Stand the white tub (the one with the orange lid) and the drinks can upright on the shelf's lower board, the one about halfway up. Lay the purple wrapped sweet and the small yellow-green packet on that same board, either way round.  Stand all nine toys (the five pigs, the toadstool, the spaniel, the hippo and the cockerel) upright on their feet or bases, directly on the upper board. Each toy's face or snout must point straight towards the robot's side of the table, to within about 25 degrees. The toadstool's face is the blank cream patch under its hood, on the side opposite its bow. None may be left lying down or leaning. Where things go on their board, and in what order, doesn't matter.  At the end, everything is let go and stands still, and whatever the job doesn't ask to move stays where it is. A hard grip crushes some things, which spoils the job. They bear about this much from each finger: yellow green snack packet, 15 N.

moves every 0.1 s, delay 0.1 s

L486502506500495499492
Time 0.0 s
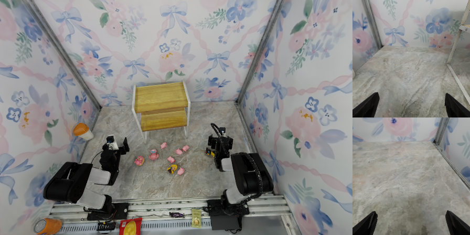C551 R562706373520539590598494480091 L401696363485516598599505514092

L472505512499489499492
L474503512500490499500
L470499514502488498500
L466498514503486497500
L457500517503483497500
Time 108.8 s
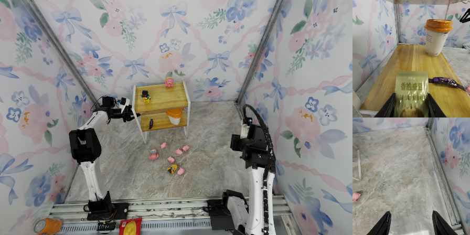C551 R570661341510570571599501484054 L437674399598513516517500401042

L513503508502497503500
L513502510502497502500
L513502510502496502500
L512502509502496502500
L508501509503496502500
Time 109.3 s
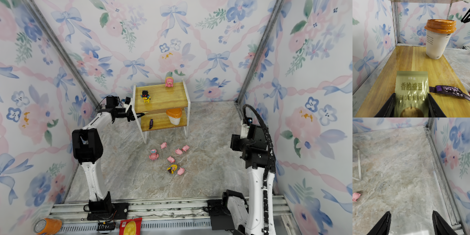C551 R570661341510570571599501484054 L444674400598514515516499401042

L505501509503496502500
L504503508503496502500
L504506508502496503500
L505508507502496503500
L504510507502496502500
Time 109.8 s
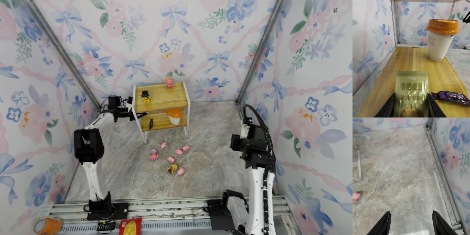C551 R570661341510570571599501484054 L447674401598514516516500401042

L502512507502496502500
L500512507502496502500
L499508508503496502500
L499508507502496502500
L499509507502496502500
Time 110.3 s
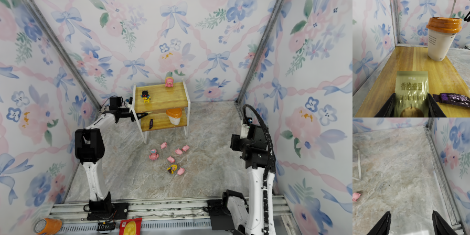C551 R570661341510570571599501484054 L448675401598514516516501401042

L499509506501496502500
L499508506501496502500
L499506505501497502500
L499503504
L499501503
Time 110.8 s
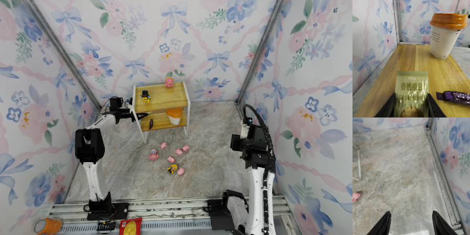C551 R570661341510570571599501484054 L448677402597515519519501402042

hold
hold
hold
hold
L500500500500500500518
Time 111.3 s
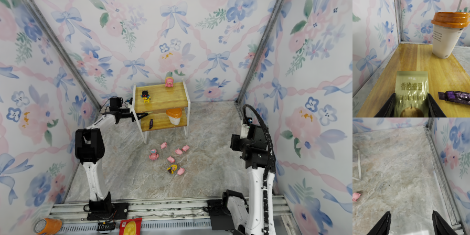C551 R570661341510570571599501484054 L447677402597516520520502402042

L500500500500500500518
L500500500500500500510
hold
hold
hold
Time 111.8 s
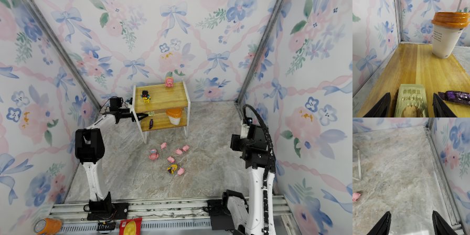C551 R570661341510570571599501484054 L447677402597516520520502402060

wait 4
L491499499500500500520
L482497498500500500520
L474496495499501499511
L467494494
L462490490496497500500
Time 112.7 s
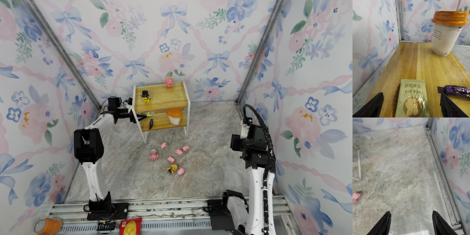C551 R570661341510570571599501484054 L443677402596517521520503402080

L460489486492494502500
L470490485491494502500
L470481482491490503500
L469476481490486505500
L476482484491488504500
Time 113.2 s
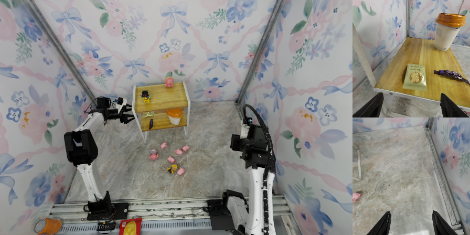C551 R570661341510570571599501484054 L430674399594521528529497404080

L471484485488485505500
L469491484485483505500
L464495479481479504500
L461492477482476504500
L463490476483475503500
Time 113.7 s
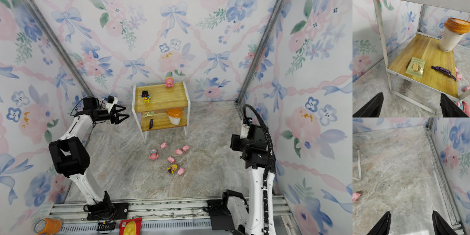C551 R570661341510570571599501484054 L418666392585531543549489413080

L465491476484475502500
L466495477484474501500
L465499477485473500500
L465502476485473499500
L466503477486473499500
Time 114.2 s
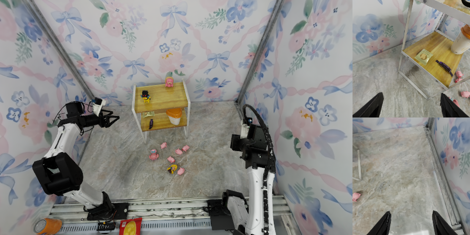C551 R570661341510570571599501484054 L405661382567541562573479435080

L466503477488473499500
L467506477488472499500
L467508476488472498500
L467509477489472498500
L466511476489471497500
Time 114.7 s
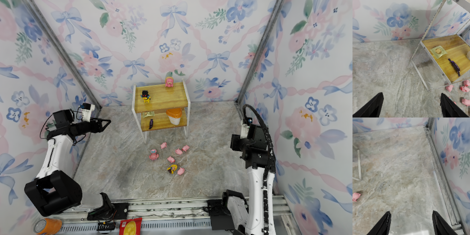C551 R570661341510570571599501484054 L393661372545549575589472465080

L467513475489471497500
L467514474490471497500
L467515473490471497500
L467517472490471497500
L467518472491471496500
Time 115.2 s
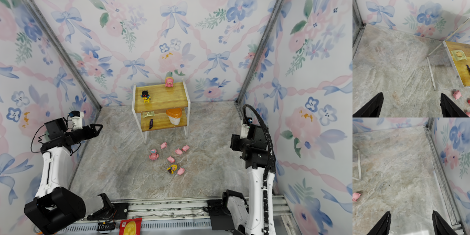C551 R570661341510570571599501484054 L383663361520556580595468499080

L468520471491471496500
L469520469491470497500
L470520468492470497500
L469520467492470498500
L469521465492470498500
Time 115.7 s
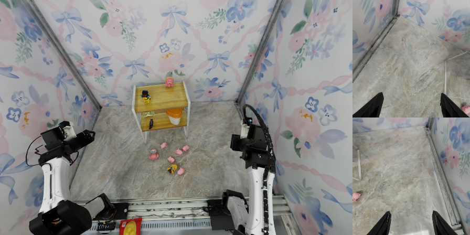C551 R570661341510570571599501484054 L373668350494562578588467533080

L469521465492470498500
L471522463492469498500
L471521461492469498500
L472522459492469499500
L473521458492469500500
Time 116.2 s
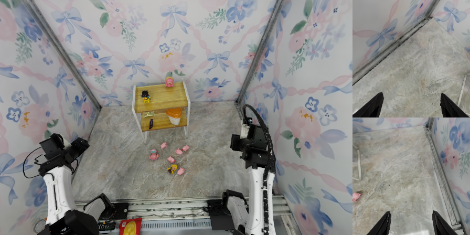C551 R570661341510570571599501484054 L365673337471568568571468563080

L475522456492469500500
L476521455492469501500
L476520453492469501500
L477520452492469502500
L479519451492469502500
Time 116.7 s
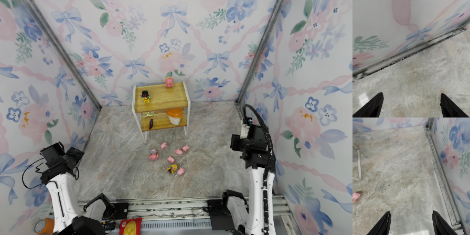C551 R570661341510570571599501484054 L358679322450571549546474585080

L481519451492469502500
L483518451491469502500
L484518450491468502500
L486518450491468501500
L487518449492468502500
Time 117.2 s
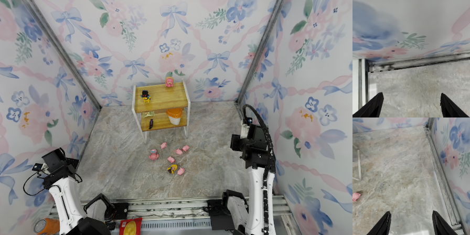C551 R570661341510570571599501484054 L353684307436573524515481597080

L489517450492468502500
L492516450491468502500
L493515451491469502500
L494515451491469503500
L496516451490469502500
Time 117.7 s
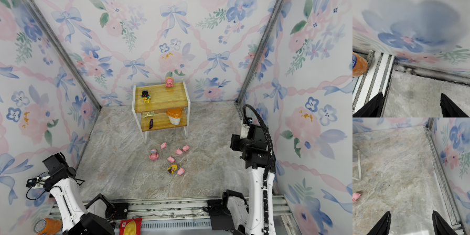C551 R570661341510570571599501484054 L350688293431572497481485597080

L497515453489469502500
L498513455489469503500
L499512455489469503500
L501512456489469504500
L501510458489470504500
